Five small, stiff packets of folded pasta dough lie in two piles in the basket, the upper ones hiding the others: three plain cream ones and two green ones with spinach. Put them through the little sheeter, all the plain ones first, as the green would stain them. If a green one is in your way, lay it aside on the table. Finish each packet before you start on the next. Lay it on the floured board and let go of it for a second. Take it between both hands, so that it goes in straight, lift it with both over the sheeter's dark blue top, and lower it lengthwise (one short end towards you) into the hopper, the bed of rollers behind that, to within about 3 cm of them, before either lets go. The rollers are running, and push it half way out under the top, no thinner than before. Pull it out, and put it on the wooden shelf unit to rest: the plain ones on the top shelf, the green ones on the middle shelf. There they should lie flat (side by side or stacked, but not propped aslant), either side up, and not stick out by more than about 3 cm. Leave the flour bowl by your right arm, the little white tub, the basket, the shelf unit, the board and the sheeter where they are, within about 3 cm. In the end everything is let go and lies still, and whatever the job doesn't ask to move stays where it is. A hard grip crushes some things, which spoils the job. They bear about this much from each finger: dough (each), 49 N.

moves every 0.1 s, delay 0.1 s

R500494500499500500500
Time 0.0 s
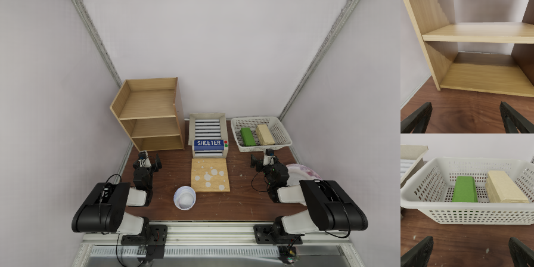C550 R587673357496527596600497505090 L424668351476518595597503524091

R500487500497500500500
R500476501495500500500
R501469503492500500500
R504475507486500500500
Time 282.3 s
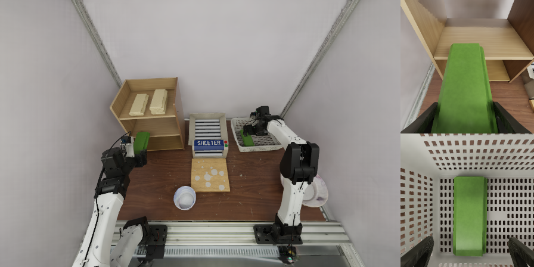C550 R583672396497590543600501506089 L421640342492549587600500508071

hold
hold
hold
hold
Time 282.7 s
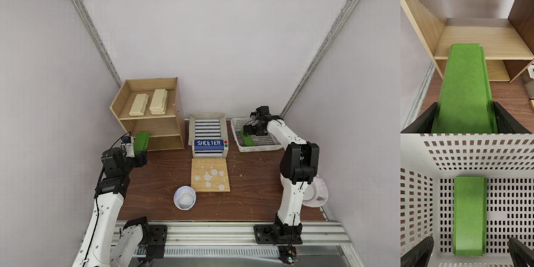C550 R583672396497590543600501506089 L421640342492549587600500509071

hold
L500501506
L499502512501500500500
L498502522503500500500
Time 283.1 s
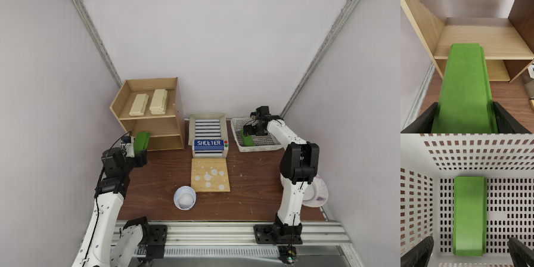C550 R583672396497590543600501506089 L421642343493550586600500509071

L497499529505500500500
L497495538508500501500
L495492543510500501500
L495489547511500501500
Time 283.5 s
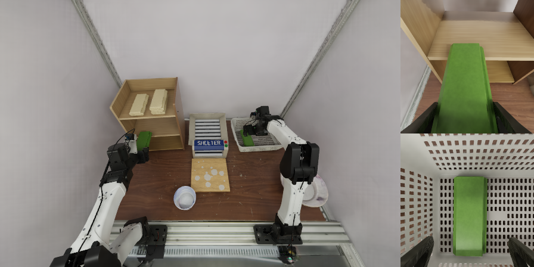C550 R583672396497590543600501506089 L420647352493552585600500508071

L495487548512499501500
L495487546512499502500
L496487540511499502500
L496488533510499501500
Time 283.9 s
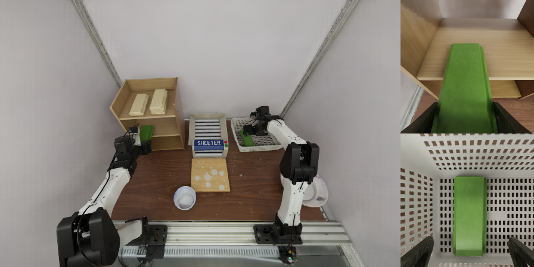C550 R583672396497590543600501506089 L419648365493548587600500508071

L497490527509499501500
L498492522508500501500
L498494518506500501500
L499495515505500500500
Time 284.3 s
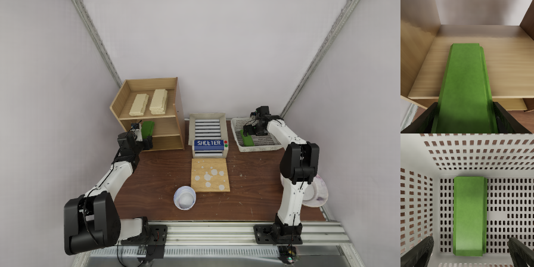C550 R583672396497590543600501506089 L419649371493545589600500508071

L499494513505500500500
L500496512505500500500
L500497511504500500500
L500499511504500500500
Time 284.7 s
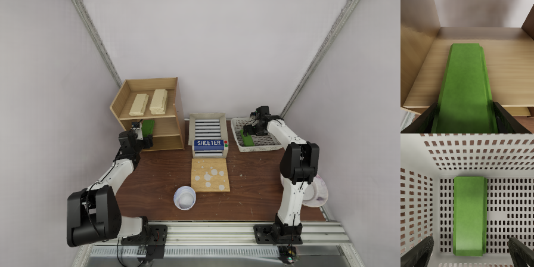C550 R583672396497590543600501506089 L418649374493543590600500508071

L500500509503500500500
L500500506
L501500504
L501500503
